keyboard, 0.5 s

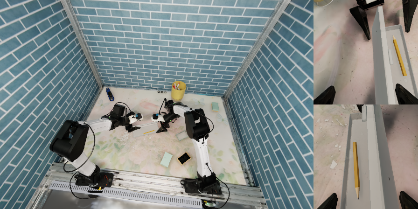R 9 840 478, -73 64 -25, -25 9 96, 84. L -121 786 484, 66 66 36, 24 27 -93, 82. Camera 861, 1 77 64, 100 -2 0

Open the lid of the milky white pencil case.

R> s1 x1 L> x1
